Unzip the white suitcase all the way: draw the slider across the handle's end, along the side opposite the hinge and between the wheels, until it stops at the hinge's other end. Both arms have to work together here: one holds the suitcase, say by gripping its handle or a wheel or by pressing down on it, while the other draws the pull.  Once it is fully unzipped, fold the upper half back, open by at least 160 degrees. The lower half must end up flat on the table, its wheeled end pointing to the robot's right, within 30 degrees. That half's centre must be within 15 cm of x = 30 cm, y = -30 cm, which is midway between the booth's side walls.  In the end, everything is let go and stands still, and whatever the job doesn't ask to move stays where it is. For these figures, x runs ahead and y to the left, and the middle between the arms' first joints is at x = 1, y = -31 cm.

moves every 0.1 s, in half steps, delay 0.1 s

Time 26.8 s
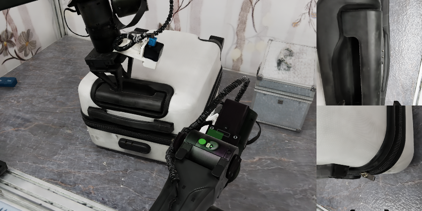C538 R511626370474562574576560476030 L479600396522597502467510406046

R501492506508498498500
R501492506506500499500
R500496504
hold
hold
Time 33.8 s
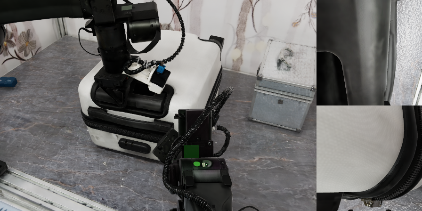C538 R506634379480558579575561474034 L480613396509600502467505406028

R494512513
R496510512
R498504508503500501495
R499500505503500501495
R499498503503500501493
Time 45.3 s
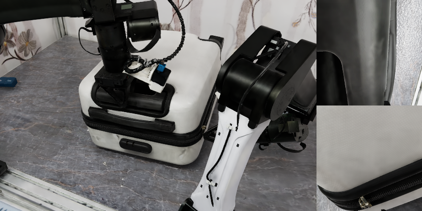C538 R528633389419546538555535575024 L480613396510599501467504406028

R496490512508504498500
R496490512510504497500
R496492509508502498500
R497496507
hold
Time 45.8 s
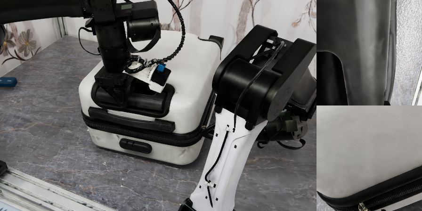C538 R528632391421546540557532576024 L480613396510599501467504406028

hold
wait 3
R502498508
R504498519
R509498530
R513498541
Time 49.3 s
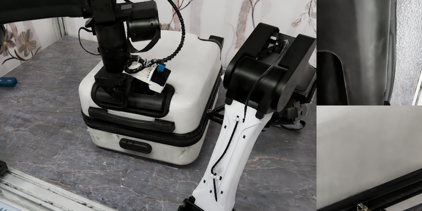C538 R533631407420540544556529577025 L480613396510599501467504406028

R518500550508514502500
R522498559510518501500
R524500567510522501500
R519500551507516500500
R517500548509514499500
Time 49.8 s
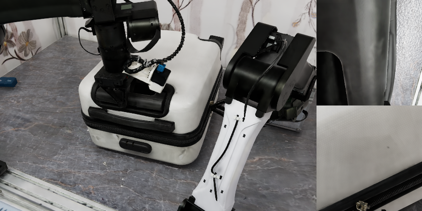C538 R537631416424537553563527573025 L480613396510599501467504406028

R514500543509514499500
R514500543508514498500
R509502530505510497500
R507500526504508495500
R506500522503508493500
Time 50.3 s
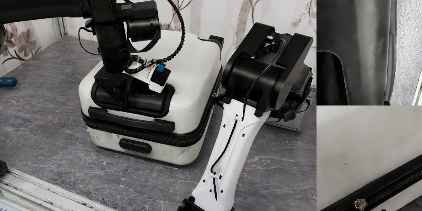C538 R540631423427532560568526568025 L480613396510599501467504406028

R505500520503508493500
R504500519502506492500
R502500520504506491500
R502498520503506489500
R500498516503506489500
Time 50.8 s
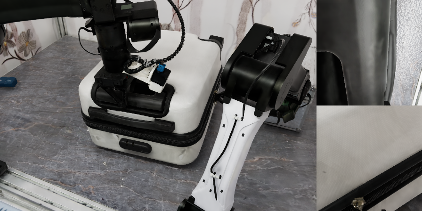C538 R542631427429530564571526566025 L480613396510599501467504406028

R499498510503504489500
R496498505501502490500
R495498503500502488500
R494498501500502488500
R493498500500502488500
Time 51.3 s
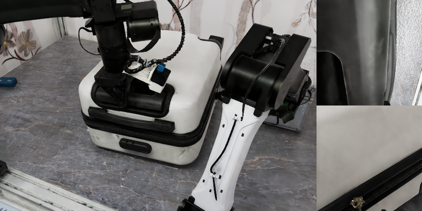C538 R542631429431529566572525565025 L480613396510599501467504406028

R493500500499500491500
R493500500498500492500
R493500500498500492500
R493500500498500492500
R504492495498500492500
R517484490497500495500
R521472497483506503500
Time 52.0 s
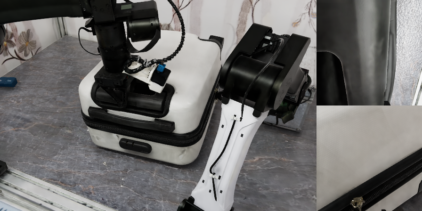C538 R542631428431530566573524564025 L480613396510599501467504406028

R527464502472512512500
R526462508461518521505
R523464512453522526505
R522466517449524528510
R522466522446524527508
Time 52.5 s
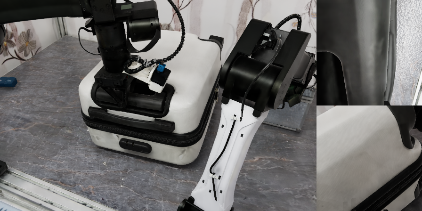C538 R545621432431531566572539557031 L480613396510599501467504406028

R525466527445526528513
R529470529444528531509
R532484534442530532514
R534492540442532535510
R534496552443530534517
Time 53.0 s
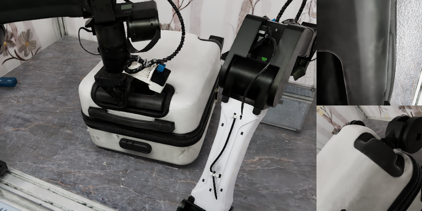C538 R547609440432533565567564538051 L480613396510599501467504406028

R532496560446530535512
R527502572450528533519
R523508577452526533514
R522518557462520523508
R521530558465520519505
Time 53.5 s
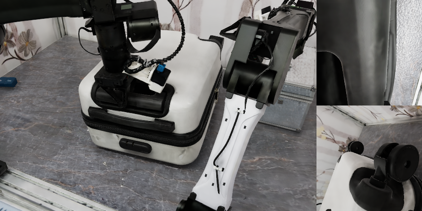C538 R548603455431534564554583514078 L480613396510599501467504406028

R521538562465520519505
R523536558471518513500
R521548558473518509500
R522554552472518508500
R526554552477518504500
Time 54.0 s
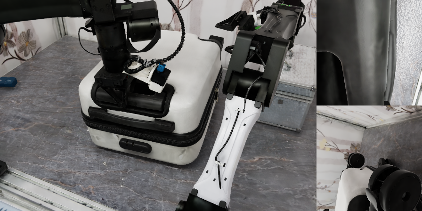C538 R546606467429534562543590500083 L480613396510599501467504406028

R527550542480516502500
R519548524481514507500
R515544514483512510500
R517536509489510504500
R514528508494508506500
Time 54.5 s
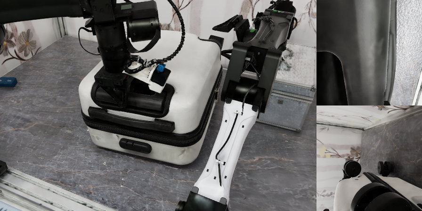C538 R545613473429534561535593489083 L480613396510599501467504406028

R512514509499506505500
R511512507499506505500
R514494508504506500500
R513494506505506501500
R511494507504506502500
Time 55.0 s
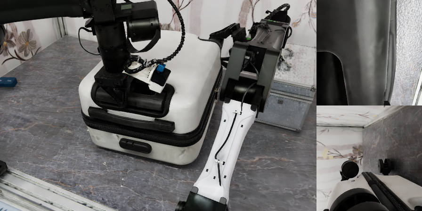C538 R543619474426531559527595484083 L480613396510599501467504406028

R509490507502506503500
R513480506506506499500
R516478504507506496500
R520478502508506493500
R520478502507506491500
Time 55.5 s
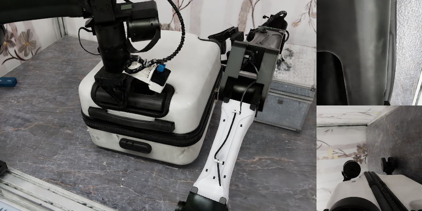C538 R541621474424527559521596482083 L480613396510599501467504406028

R522478501508506490500
R522478501508508490477
R522478501507506491477
R519488500504506491486
R515508502499506494500
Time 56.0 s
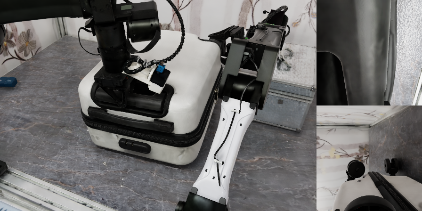C538 R541617475424526560522596486061 L480613396510600501466505406028

R514510503498504497500
R512508500
R507506500499502498484
R503506501499500498483
R501508502499500498489
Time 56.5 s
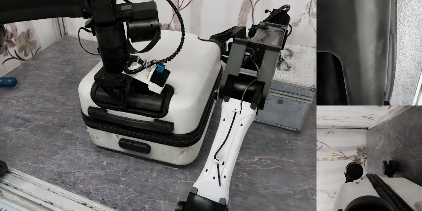C538 R543617475426528561524596485055 L480613396510600501466505406028

R501506502500500500489
R501506502501500502489
R499506503 L502498496
R499506503
R499506503
R499506503
R501506502
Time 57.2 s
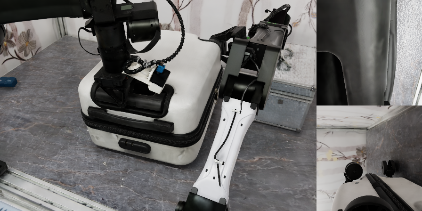C538 R543617475426528561524596485055 L479613396510600502466505406028

R501506502
R501506502
R501506502
R501506502
R501506502
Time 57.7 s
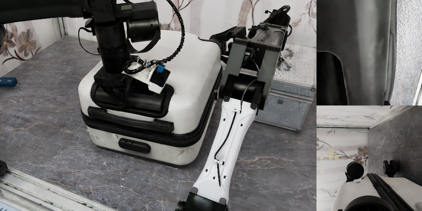C538 R543617475425527561523596486055 L479613396510600502466505406028

R499506491497504499490 L485500507499506498490
R499504482496504500490 L468500512499512498490
R497504472494506501490 L450502518499520498490
R500500500500500500490 L500500500500500500490
R500500500500500500490 L500500500
R503500505 L511500498
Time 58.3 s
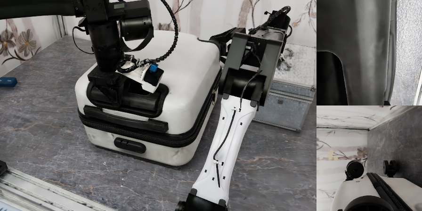C538 R542617473427527563525596488055 L477613397510599501464504407028

L506500499
L506500499
L506500499
R501500497 L501500502502498499490
R499500494498502501490 L495500503502500499490
R497502488 L484500508502504499490
R496502481497506502490 L472498512500508500490
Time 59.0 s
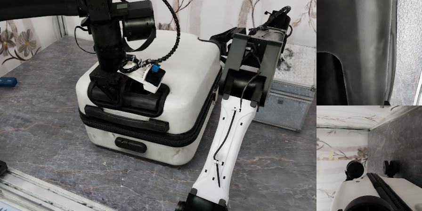C538 R543617474427526563525596489055 L477613397509600501464504407028

R495502473491508505490 L456498517500516500490
R494502466488510507490 L443498522500520500490
R492502460486512508490 L430498531501526502490
R500500500500500500490 L500500500500500500490
R500500500500500500490 L500500500500500500490
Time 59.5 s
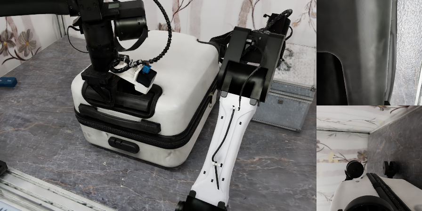C538 R542617470430526567525596489055 L472613398510600500458504409028

R501500506 L511500498
hold
hold
hold
R498500497 L500500500500498500507
R497500495500502500490 L497500502
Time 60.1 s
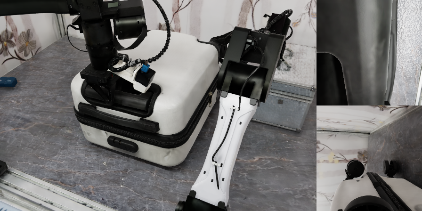C538 R542617470430526567525596489055 L472613398509600500458504409028

R497500490498504501490 L487498505500502500500
R495500484495504503490 L482498509500506500500
R493502481490506503490 L471498513500508500500
R491502477489508504490 L463496515499512498500
R491504473488508507490 L454496521499516498500
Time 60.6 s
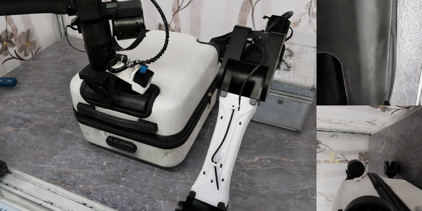C538 R542617469431524568525596490055 L471613398509600500457504410028

R490504471486510508490 L450494525500518500500
R489504469487508510490 L446494527498520501500
R500500500500500500490 L500500500500500500500
R500500500500500500490 L500500500500500500500
L506500499
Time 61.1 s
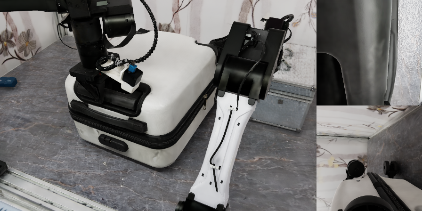C538 R542617467435525572524596488055 L467613400508600500452504413028

L505500501
L505500501
L505500501
L505496501499498498490
L505490501
L505480501
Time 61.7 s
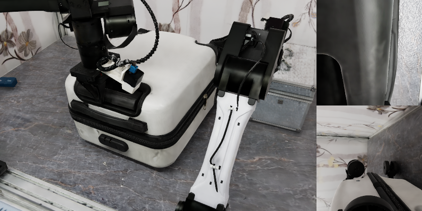C538 R542617467435525572524596488055 L467613400507600501452504412028

L505470501
L505460501499498494490
L505450501499498491490
L504444500500498488490
L504442500499498487490
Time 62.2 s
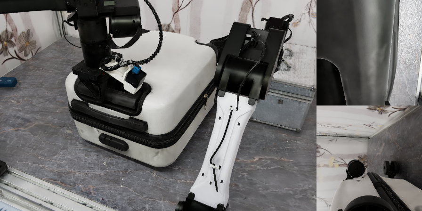C538 R542617467435525571524596488055 L467612400502600500452501412028

L503446501501498486490
L503450501500498484490
L504452500500498484490
L504452502501498483490
L504452500501498483490
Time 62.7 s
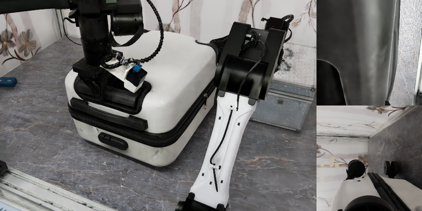C538 R542617467434525571523596487055 L467611400501600500452500412028

L504454500501498483490
L504454500501498483490
L504456502501498483490
L505462504502498485490
R505498504504502495490 L505466504502500485490
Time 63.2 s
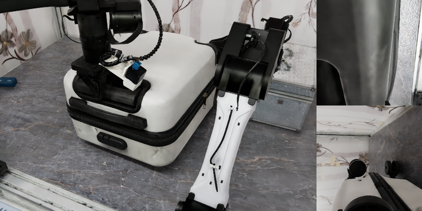C538 R541617466433525570522597486055 L466609399501600498452499412028

R505498504506502494490 L505470504503500486490
R508498505506502494490 L506472506505500485490
R508498505506502494490 L506474506503500486490
R508498505506502494490 L506476506504500488490
R508498505507502491490 L509482507504500488490
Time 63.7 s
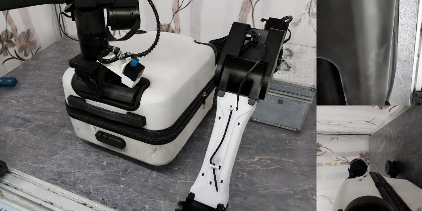C538 R540617466432525569520597485055 L466607398502600498452499412028

R509498507507502491490 L510490505504500491490
R509498507508502490490 L513494506505498492490
R509498507508502490490 L513498506503498493490
R509498507508502490490 L513498506503498493490
R509498507510502489490 L513498506503498493490
R508498505508504490490 L508500509504500495490
R508498502507506491490 L504502511504502495490
R507498496505508492490 L495506515504506495490
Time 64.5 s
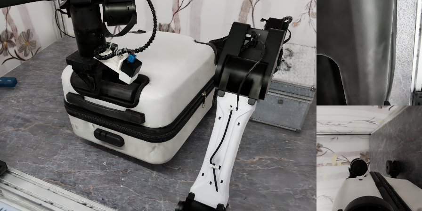C538 R540617466432525569519597484055 L465606398504600498452500412028

R505496492502510496490 L485510518504508495490
R502496485499512498490 L475514524504514495490
R502498480497514502490 L469518530502516496490
R501496474498514504490 L462522534502520496490
R500496469498514508490 L459526536503522498490
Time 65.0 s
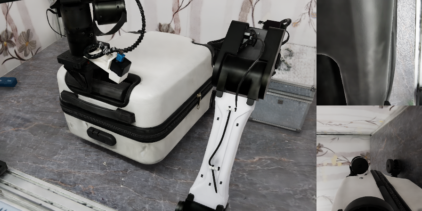C538 R539617463434524571520597486055 L460606400506600498446501416028

R499496463499510510490 L455526538502524499490
R498496462498508513490 L456526540502524499490
R496496458498508513490 L456526540500526500490
R494496455499506514490 L456526540500526500490
R492496451498508515490 L456526540499526503490
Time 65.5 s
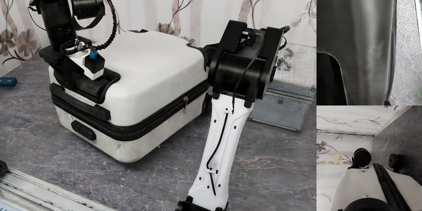C538 R536617457436519574520598492055 L448606407508600498435504424029

R489496451495510515490 L456526540499526503490
R488496449491512517490 L456526543498526504490
R484498446490514518490 L456526543498526504490
R480496447488520519490 L456526543496524505490
R477498446485522521490 L456528543495524503490
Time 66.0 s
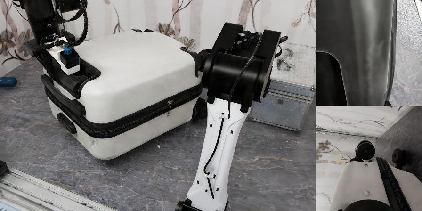C538 R532616449440515579521598497055 L438606413508600498423505436029

R475498447483528522490 L457530545495524503490
R474498448482530525490 L458532546495524503490
R474498448482536525490 L461532547492522502490
R476498452483540526490 L467534546492520502490
R486498464483534526490 L482534536491514501490
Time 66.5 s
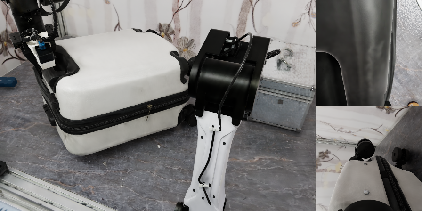C538 R525616440454515588520598494055 L426605421507600498413505451029

R492498472485536525490 L492538533491510501490
R498498478486536523490 L500540531488508500490
R502498480486534523490 L505542527488506500490
R503498482486532523490 L507542524486504499490
R504500484488530523490 L510544520486504499490
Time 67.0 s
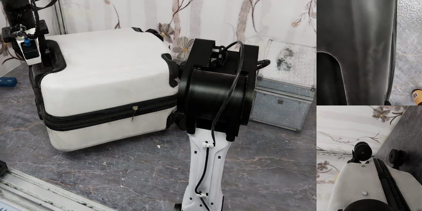C538 R521616435467516593518598490055 L420605426506600500409506459029

R505500485488526523490 L513544518486502499490
R510498489490522522490 L517550513483500499490
R514498492490518522490 L521556508483498499490
R514500492492516521490 L522560505483496499490
R514500492492514521490 L523562503483496499490
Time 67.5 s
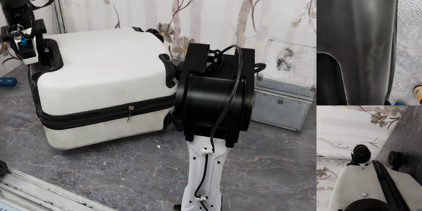C538 R519616434474516595517598488055 L419606428506600501408506462029

R513498490490514522490 L523556503481496500490
R512500493491512520490 L524554502479496501490
R511500496492510519490 L523552500479496501490
R511500498495508515490 L523552500477494500490
R510498501497506511490 L522552498477492500490
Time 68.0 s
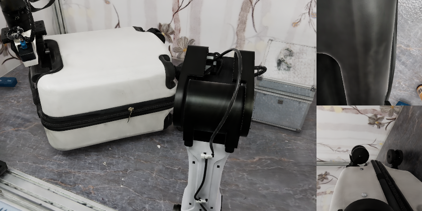C538 R520616433476518595510598484055 L419607429507600503407508463029

R510498501499504505490 L522552498477492500490
R507498500 L521548497478494502490
R503498501 L519540496478494502490
L513530495480494502490
R494496501 L507524491483494503490
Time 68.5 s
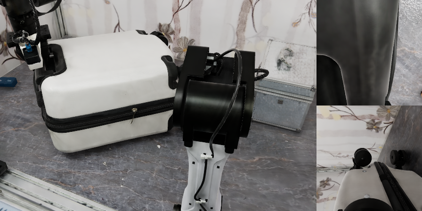C538 R522617433480519596506598482055 L421610430508600501407508463029

R490496499 L502520487483492503490
R488496500502494499490 L500518484483492503490
R488496500502494499490 L500518484483492503490
R488496500502494499490 L500518484484492505490
R488496500502494499490 L500518484484492505490
R488496500502494499490 L500518484484492505490
R490496499502494499490 L500518484484492505490
R490496499502494499490 L500518484484492505490
R490496499 L500518484484492505490
R493496500 L500518484484492505490
R493496500 L498518485484492505490
R493498500 L500518484484492505490
R493498500 L500518484484492505490
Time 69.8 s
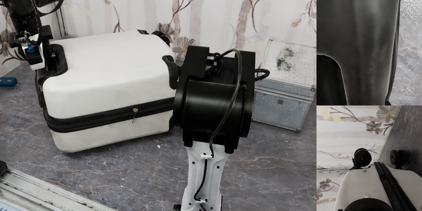C538 R522617433480519596507598482055 L421611430508600501407508464029

R493498500 L498518485484492505490
R493496500 L498518485484492505490
R493498500 L498518485484492505520
R494498501 L498518485484492505520
R496498500 L497516483486498504514
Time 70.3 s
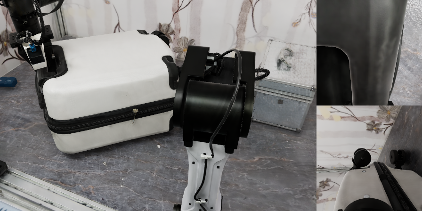C538 R522617433480519596507598482055 L422611431509600501410509458041

L495514473486512508500
L492514472486516508500
R498498501 L492514472486516508500
L491480477497512499500
L493446481509506492500
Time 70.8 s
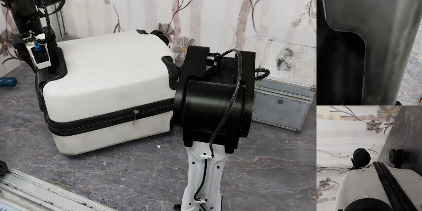C538 R522617433480519596507598482055 L422612432510600499411508456048

L498424485520500483500
L502406487528498476500
R496500486501506502490 L513416490519480481500
R495502473501514502490 L522436494506464487500
R488504449499524503490 L532464495492452495493
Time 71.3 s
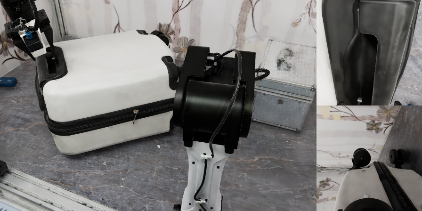C538 R522617433480519596507598482055 L426599431522597510413524457048

R481506434498534501490 L534484494486446499493
R478508429498540504490 L535490493483442499489
R479508431498542504490 L535488493485440498493
R483508433499540505490 L535484493486438497489
R486506434500538504490 L537484492486438497492
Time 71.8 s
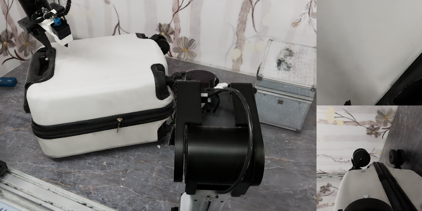C538 R515616419494518598505598483055 L437596430524597509430524433033

R486506434500534504490 L535486493486438497489
R483506433501532506490 L535488493487436498493
R480506432501528506490 L536488495489436497490
R479504433504524507490 L536488495489436497493
R475506436501520506490 L534488498489436497492
